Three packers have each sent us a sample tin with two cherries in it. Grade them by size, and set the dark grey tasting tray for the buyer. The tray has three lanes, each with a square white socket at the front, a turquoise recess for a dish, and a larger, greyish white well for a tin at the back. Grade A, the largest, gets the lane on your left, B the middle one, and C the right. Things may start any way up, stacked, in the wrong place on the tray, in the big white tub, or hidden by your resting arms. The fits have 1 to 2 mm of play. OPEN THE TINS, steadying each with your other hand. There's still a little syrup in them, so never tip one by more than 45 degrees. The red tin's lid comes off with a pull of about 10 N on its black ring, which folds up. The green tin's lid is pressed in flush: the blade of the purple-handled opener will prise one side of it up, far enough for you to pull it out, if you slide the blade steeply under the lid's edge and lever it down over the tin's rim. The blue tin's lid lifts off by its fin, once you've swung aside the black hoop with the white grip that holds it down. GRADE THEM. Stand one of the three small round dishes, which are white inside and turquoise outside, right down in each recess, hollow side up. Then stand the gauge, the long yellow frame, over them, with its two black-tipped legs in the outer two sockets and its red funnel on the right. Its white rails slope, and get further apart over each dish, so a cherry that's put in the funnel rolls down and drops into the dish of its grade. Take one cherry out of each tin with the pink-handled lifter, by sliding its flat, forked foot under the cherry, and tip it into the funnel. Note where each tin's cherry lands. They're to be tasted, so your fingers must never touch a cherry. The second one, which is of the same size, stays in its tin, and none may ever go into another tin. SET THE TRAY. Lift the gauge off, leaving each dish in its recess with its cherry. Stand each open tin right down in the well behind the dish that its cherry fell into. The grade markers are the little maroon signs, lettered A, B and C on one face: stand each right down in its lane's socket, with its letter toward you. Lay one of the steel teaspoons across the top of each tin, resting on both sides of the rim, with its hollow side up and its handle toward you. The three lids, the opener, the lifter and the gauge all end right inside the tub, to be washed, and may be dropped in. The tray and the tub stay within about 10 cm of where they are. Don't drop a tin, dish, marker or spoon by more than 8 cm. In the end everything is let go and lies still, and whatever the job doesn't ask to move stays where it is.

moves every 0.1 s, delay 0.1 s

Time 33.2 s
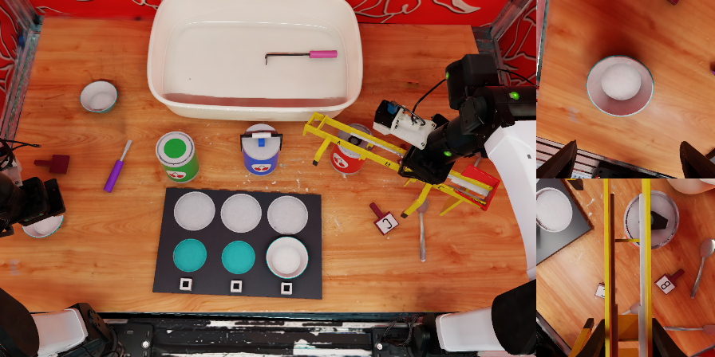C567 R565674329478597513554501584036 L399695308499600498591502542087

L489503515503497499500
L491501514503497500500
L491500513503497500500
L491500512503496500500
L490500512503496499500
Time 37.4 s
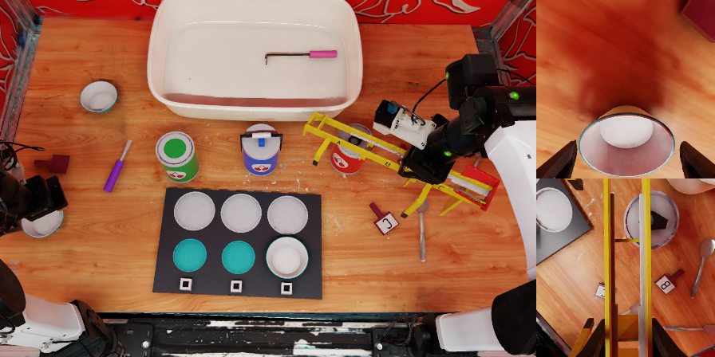C567 R565674329478597513554501584036 L394708314501600499588500548087

hold
L500502499
hold
hold
hold
hold
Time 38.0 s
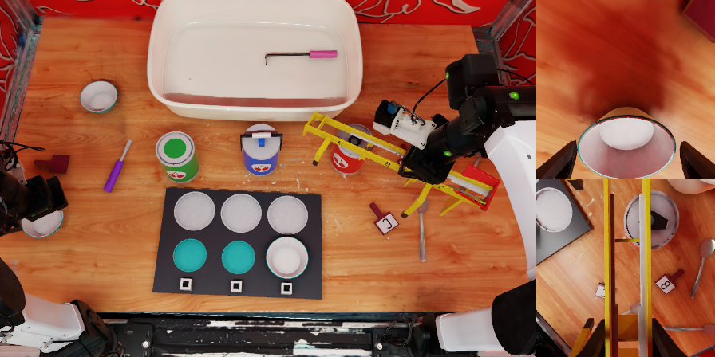C567 R565674329478597513554501584036 L394709314501600499588500548087

hold
L500499499499500501460
L500499499499500500460
L500500499500500500460
L500500500500500500460
L501499500500500500460
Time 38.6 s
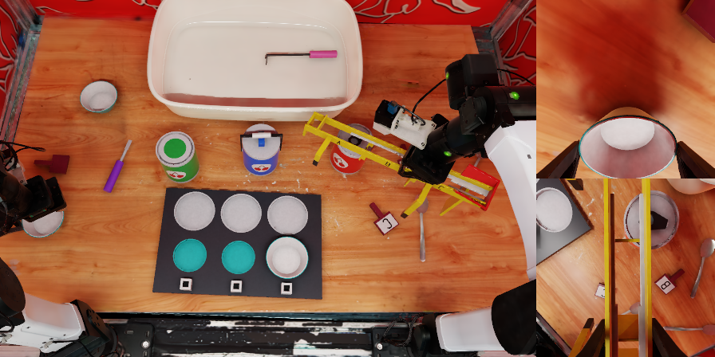C567 R565674329478597513554501584036 L394709314501600499588500548081

L503487499
L504474499
L518473497
L530473497
L541479494
L530488491
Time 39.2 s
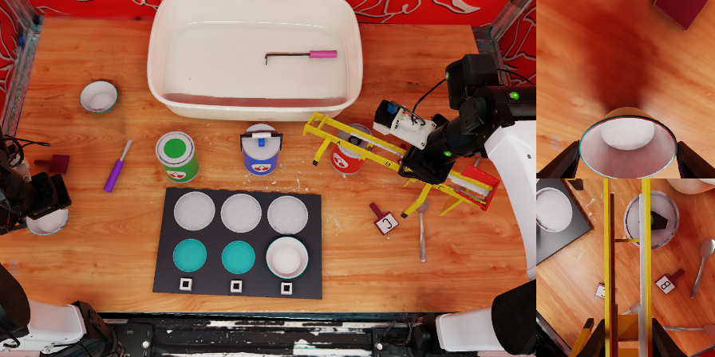C567 R565674329478597513554501584036 L400703314500600500589500546081

L530494489
L533495490499497500490
L542494491
L532493493
L530494492502496500490
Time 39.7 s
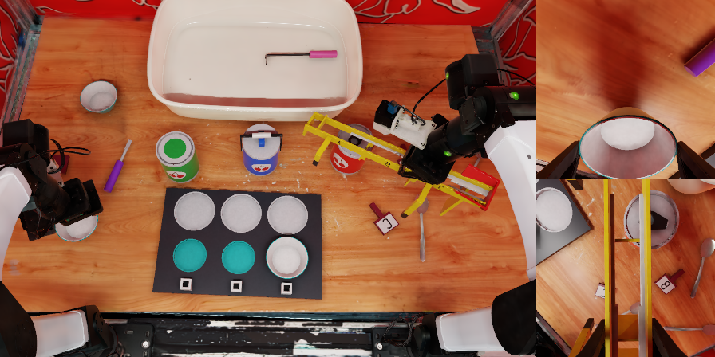C567 R565674329478597513554501584036 L415702310501600498590500544081

L532495492501496500490
L541495490
L531494493501497500490
L530494492501495500490
L533494492501495500490
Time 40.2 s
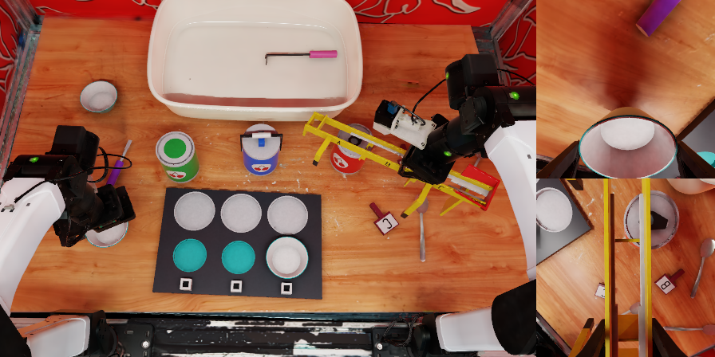C567 R565674329478597513554501584036 L429701307501600499590500543081

L541495490501497500490
L530495492501496500490
L529495492501494500490
L532495492501494500490
L541494491501496500490
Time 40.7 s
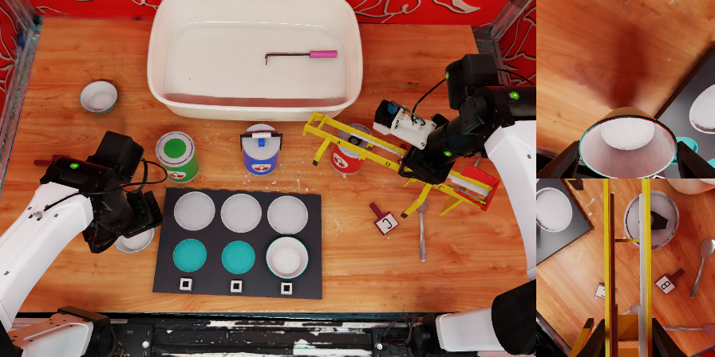C567 R565674329478597513554501584036 L441701305501600499590500543081

L530494495501495500490
L530493498501494500490
L534492500502494499490
L543492498502497499490
L533492499502496499490
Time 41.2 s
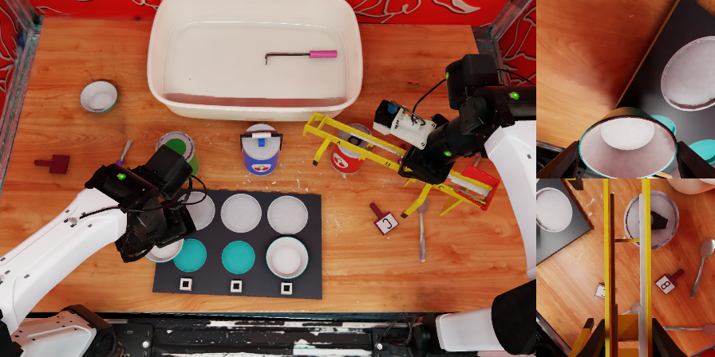C567 R565674329478597513554501584036 L457701300500600498591501542081

L533493500502495499490
L537493500503495499490
L545493499503497499490
L535493500503497498490
L533494502503496498490
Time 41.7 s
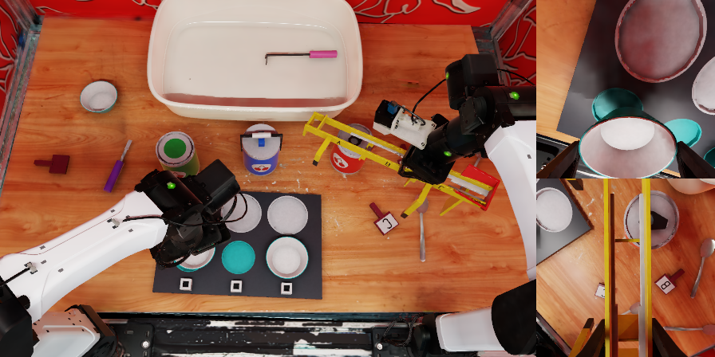C567 R565674329478597513554501584036 L470700297499600497591502542081

L532495501502496498490
L535496500502497499490
L532497500502498499490
L520495501502497498490
L516497502502498498490
